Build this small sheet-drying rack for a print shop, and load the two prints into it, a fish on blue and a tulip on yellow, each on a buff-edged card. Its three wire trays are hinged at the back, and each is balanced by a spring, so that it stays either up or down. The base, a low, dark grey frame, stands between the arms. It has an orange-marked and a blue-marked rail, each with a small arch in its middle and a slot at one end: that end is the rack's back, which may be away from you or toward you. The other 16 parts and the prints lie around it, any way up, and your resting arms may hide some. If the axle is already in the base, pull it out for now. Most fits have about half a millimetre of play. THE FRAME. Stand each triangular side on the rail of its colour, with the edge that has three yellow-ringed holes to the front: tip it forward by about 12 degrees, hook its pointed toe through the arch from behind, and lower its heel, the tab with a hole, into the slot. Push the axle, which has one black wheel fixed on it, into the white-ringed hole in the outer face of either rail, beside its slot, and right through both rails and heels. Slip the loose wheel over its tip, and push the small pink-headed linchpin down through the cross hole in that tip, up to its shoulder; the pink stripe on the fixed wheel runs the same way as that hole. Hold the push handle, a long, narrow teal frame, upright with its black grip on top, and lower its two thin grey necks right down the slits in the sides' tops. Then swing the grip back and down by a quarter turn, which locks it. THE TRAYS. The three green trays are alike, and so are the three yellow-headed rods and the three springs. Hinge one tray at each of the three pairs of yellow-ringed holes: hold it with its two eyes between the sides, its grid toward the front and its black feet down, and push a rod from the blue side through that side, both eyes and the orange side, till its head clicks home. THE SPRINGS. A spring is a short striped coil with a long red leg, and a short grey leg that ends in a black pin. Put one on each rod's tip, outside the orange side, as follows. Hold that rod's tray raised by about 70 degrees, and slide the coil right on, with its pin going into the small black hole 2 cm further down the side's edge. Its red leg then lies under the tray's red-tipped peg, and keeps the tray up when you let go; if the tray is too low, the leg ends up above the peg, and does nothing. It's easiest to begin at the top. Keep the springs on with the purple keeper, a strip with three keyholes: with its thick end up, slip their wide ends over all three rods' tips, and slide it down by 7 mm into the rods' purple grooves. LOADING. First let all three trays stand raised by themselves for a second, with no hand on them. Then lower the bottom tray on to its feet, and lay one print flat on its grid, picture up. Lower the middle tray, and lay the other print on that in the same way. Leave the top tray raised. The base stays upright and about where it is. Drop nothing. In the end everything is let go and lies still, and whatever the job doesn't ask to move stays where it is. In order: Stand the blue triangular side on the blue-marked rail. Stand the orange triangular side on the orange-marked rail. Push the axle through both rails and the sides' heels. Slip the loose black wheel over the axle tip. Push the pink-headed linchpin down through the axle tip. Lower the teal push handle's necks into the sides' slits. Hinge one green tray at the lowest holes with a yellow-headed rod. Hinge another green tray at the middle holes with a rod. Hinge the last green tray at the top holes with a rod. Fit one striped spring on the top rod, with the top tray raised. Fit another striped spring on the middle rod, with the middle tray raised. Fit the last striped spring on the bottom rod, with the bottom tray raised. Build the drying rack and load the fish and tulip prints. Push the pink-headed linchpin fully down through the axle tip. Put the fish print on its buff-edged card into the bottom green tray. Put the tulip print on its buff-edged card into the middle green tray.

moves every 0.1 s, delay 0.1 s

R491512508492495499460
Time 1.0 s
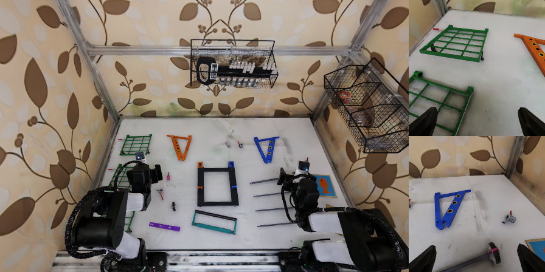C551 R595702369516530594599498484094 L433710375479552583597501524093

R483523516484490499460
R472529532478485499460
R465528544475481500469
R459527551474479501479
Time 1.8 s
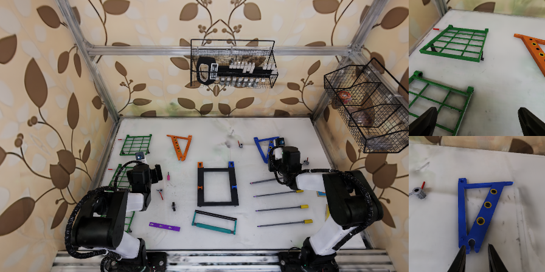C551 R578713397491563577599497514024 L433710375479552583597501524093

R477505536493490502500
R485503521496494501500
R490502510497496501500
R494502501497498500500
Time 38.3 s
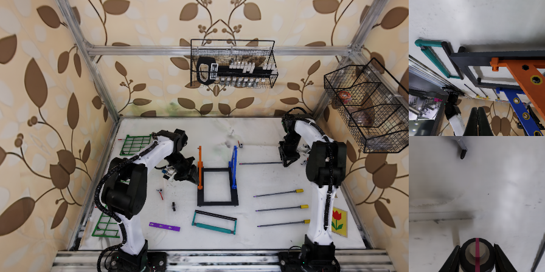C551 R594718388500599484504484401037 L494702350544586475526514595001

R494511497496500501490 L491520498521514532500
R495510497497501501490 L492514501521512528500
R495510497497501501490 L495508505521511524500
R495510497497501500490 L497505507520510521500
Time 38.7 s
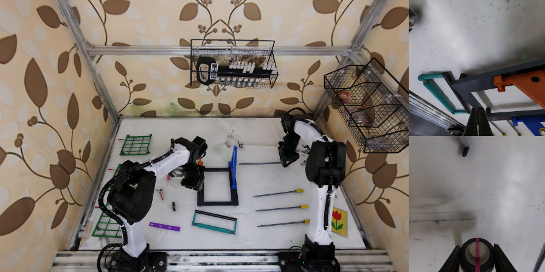C551 R594719388500599484504484401037 L495708347513599489542505590001

R495510497497500500490 L501506507518508516500
R495510498497500500490 L503509505516507513500
R496509498497500501490 L499515500509504509500
R497508498 L496518496503501505500
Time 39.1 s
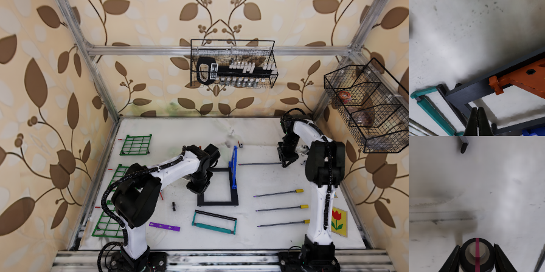C551 R593721387500598482504482402037 L497712346502600499551500586001

R499503499 L495513497500499503500
L495508500500499503500
L498503502
L497503501
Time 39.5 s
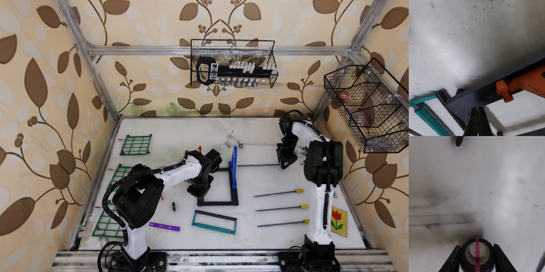C551 R593722387499598481504481402037 L497714346501600500551500586001

L496503501500499503500
L496503501500499503500
L496502500
L497502500
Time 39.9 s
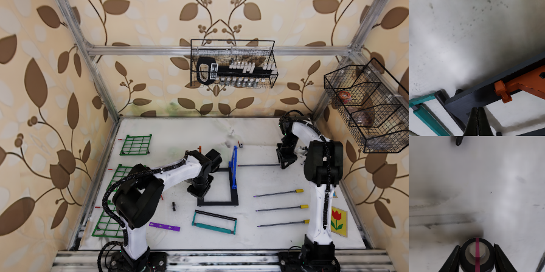C551 R593722387499598481504481402037 L496715346501600500551500586001

L498502500
hold
hold
hold
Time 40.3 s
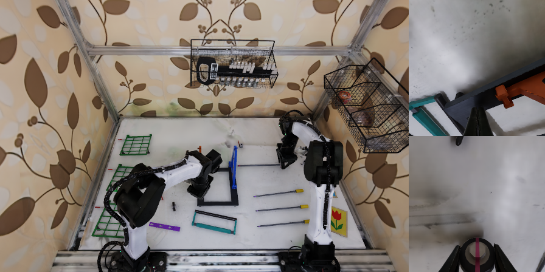C551 R593722387499598481504481402037 L496715346499600500550501586001

hold
L500498500
L501498500
L501498501
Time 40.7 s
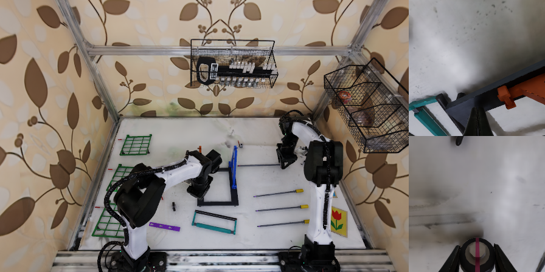C551 R593721387499598481504481402037 L495715346498600499550501586001

L501498501
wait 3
L502501501501499499500
L503504501
L503507501
